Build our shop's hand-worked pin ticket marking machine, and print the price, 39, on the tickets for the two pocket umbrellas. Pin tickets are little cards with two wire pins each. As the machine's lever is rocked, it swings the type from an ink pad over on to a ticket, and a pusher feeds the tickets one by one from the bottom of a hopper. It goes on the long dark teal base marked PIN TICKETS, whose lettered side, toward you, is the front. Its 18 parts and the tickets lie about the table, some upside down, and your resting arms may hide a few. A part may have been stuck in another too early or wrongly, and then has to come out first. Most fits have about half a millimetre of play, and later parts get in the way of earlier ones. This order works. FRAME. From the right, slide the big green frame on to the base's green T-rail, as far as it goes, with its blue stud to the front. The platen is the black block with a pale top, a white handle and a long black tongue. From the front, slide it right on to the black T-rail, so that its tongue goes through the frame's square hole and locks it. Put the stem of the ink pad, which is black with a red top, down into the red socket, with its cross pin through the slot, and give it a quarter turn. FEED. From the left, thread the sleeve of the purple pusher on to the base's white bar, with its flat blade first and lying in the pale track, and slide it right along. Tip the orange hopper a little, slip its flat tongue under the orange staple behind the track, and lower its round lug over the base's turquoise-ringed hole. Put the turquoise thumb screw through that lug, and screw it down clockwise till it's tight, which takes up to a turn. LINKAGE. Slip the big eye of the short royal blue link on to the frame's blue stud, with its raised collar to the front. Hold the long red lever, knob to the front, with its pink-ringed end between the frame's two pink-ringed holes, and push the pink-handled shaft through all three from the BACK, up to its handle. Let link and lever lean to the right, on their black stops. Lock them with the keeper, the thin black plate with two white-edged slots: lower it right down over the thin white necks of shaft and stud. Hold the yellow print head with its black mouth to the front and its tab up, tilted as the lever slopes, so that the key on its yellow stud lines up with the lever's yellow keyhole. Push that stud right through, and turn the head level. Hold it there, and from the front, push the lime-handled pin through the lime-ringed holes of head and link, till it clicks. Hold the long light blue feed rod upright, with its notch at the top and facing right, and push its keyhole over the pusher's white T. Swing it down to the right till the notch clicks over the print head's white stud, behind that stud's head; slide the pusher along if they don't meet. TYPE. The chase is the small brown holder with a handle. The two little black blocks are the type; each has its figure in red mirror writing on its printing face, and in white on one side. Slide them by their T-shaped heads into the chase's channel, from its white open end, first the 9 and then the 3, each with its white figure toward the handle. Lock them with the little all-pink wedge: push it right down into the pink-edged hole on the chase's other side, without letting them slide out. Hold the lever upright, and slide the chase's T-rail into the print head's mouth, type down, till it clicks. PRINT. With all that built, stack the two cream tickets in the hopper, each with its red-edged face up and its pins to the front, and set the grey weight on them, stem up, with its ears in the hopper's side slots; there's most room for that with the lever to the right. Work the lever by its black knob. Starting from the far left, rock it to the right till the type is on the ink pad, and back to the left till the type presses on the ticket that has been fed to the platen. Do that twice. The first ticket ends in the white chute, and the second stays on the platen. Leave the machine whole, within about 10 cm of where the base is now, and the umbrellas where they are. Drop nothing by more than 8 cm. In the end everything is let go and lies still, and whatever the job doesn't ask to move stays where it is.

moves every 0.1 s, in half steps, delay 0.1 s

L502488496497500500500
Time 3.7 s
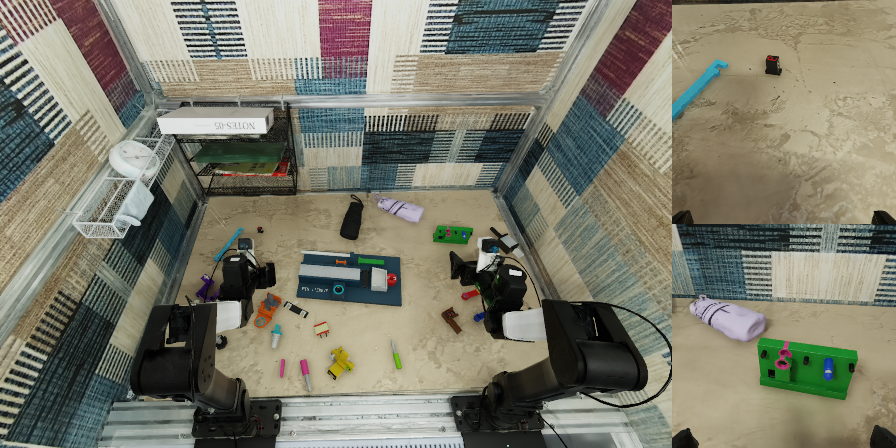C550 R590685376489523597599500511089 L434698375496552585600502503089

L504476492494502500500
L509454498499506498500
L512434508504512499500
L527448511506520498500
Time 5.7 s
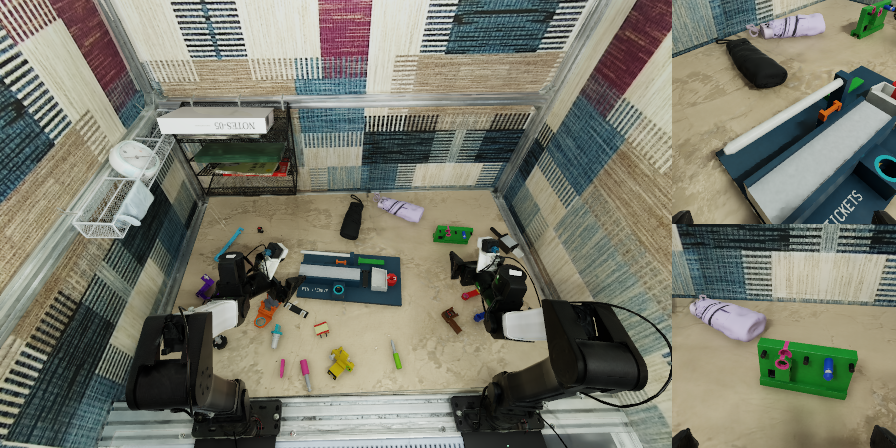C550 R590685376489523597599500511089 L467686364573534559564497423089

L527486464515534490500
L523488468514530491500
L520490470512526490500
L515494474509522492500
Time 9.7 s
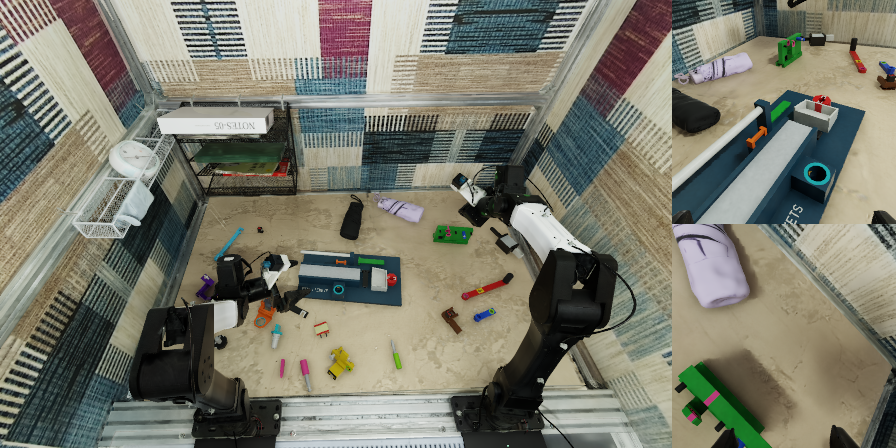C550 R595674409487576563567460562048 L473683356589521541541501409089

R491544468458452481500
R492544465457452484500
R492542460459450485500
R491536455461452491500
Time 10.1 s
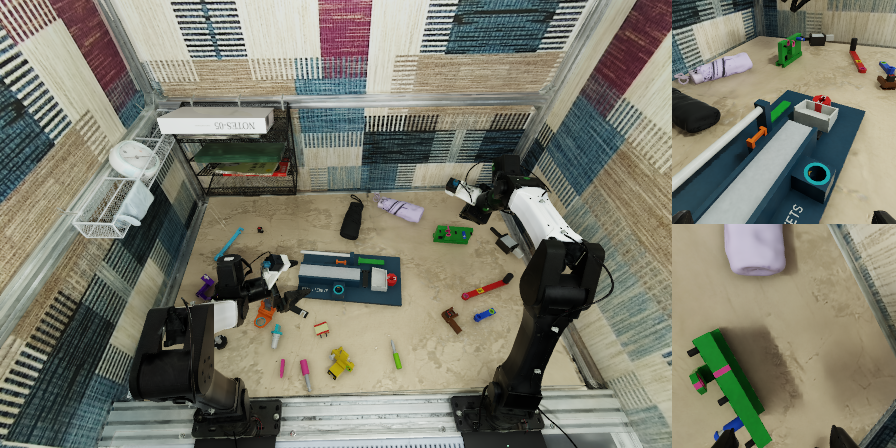C550 R595679408485587547548465581048 L473683356589521541541501409089

R490532454464454494500
R489528457469464497500
R488526458470464499500
R488524461472464500500
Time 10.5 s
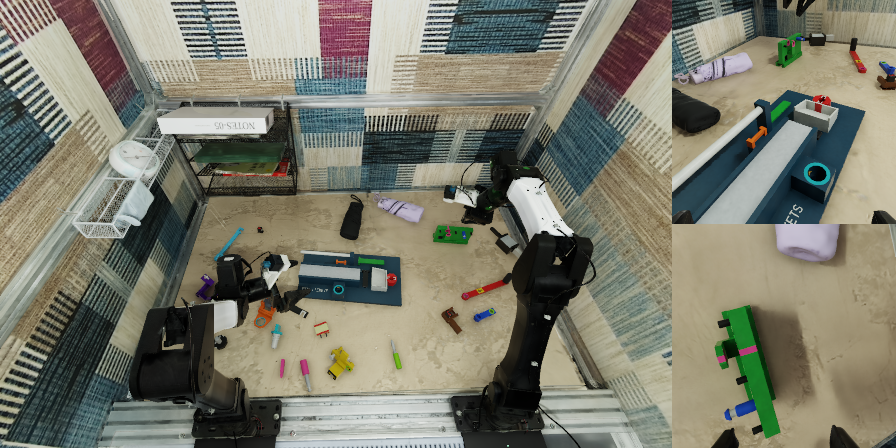C550 R595681405483593533530473592048 L473683356589521541541501409089

R489520465476466502500
R489520465477470504500
R489518465478478505500
R490514472483484504500
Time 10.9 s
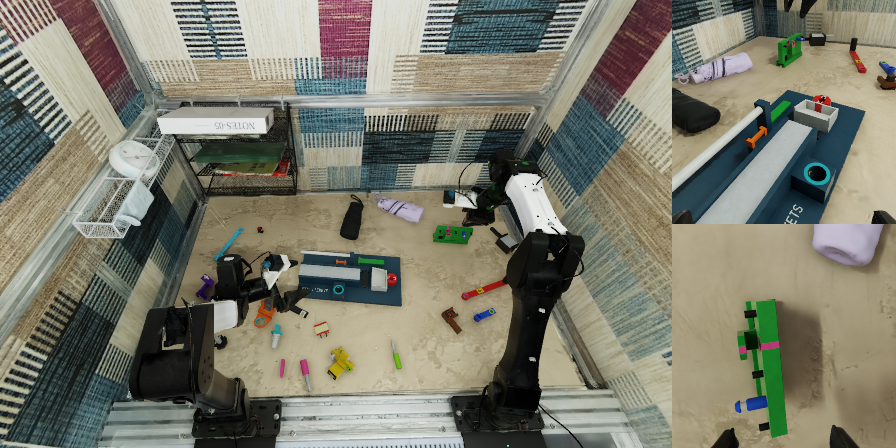C550 R595683404481595524517479596048 L473683356589521541541501409089

R491512477487490506500
R490510479488492508500
R491510484490494506500
R491508486490496506500
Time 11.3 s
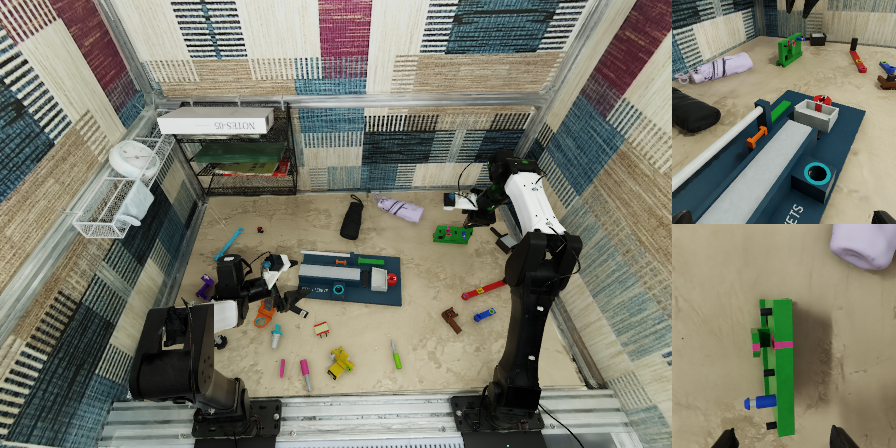C550 R595683403480596521513481597048 L473683356589521541541501409089

R492508488492498506500
R494506490494500505500
R496502493
R499502496
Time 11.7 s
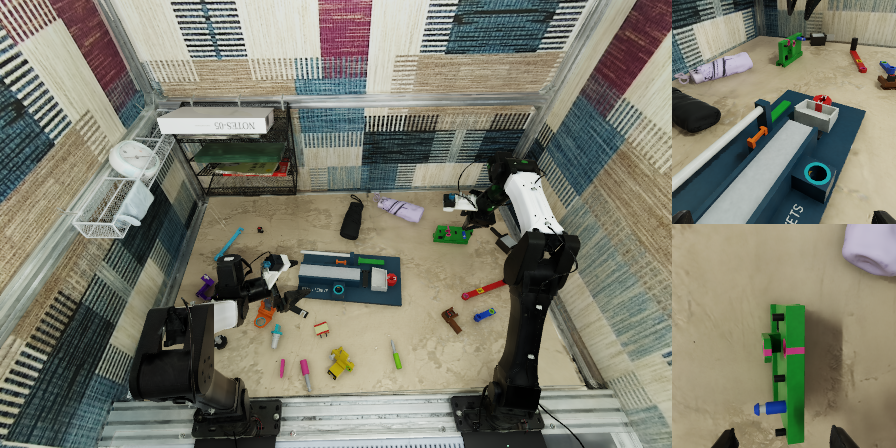C550 R594684401477596518513485598048 L472683356589521541541501409089

hold
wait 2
R491514511502502499500
R482528523504502499500
R473542523
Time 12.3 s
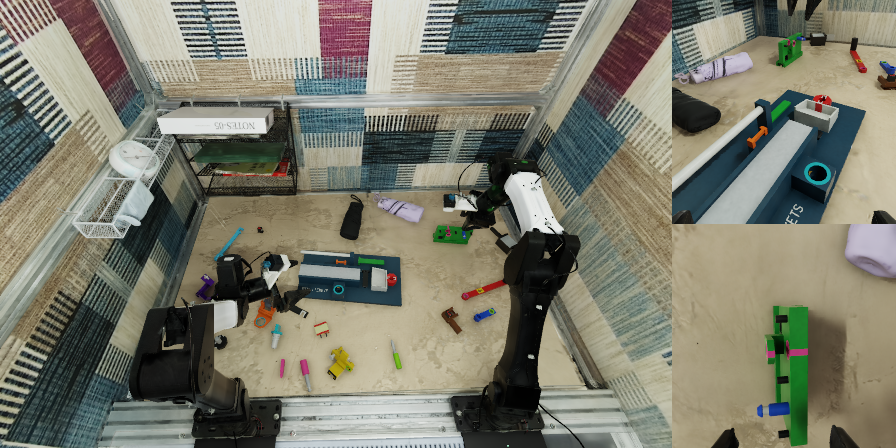C550 R594685401477596518513485598048 L472683356589521541541501409089

R465552524
R463550521
R468538524506502498500
R479532525507502496500
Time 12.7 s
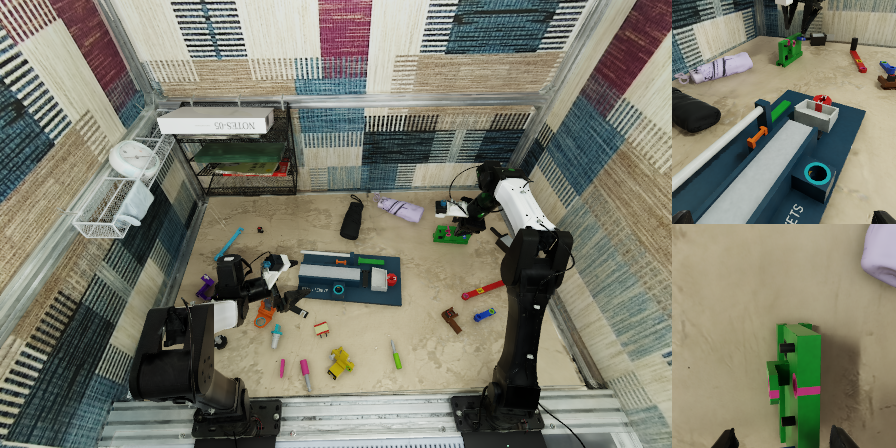C550 R589693402476596516513486598048 L472683356589521541541501409089

R488530523507502496500
R493528516505502496500
R493528514
R495524512
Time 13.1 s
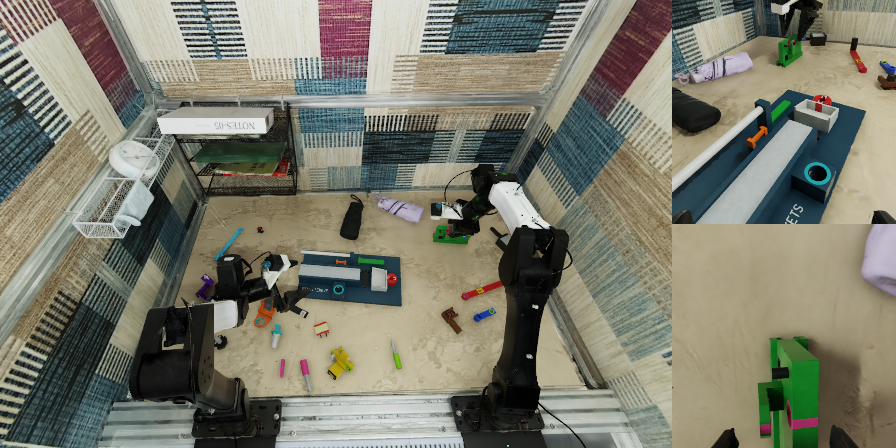C550 R588696404476595518513485598048 L472683356589521541541501409089

R493526511
R494526508
R492528506499502496500
R492528506
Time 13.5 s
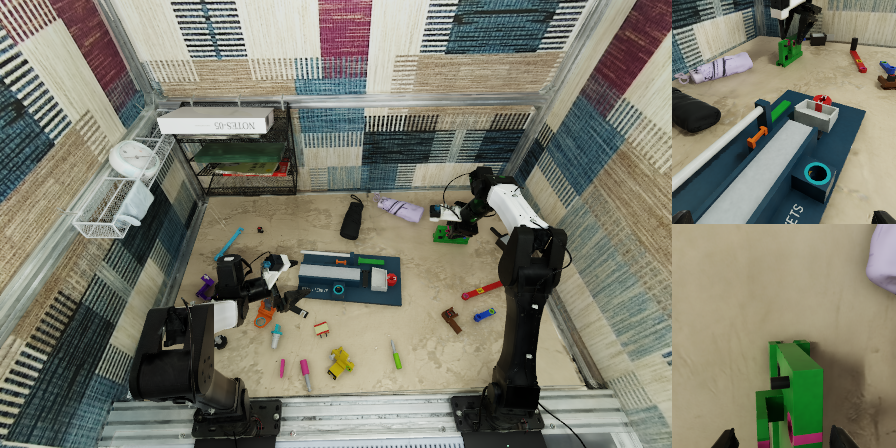C550 R588699404476595518513485598048 L472683356589521541541501409089

R492524506
R495518504
R495512504
R497510503
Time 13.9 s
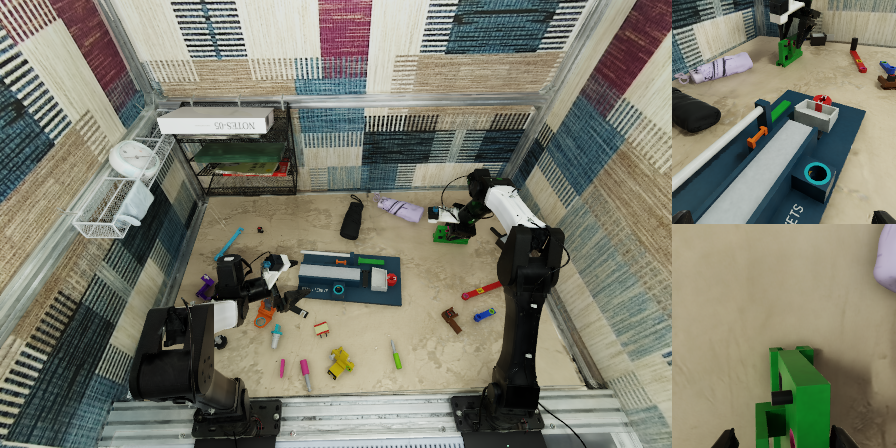C550 R587701404476595518513485598048 L472683356589521541541501409089

R497508503
R497508503499502496491
R498506504500500497491
R498504504500500497487
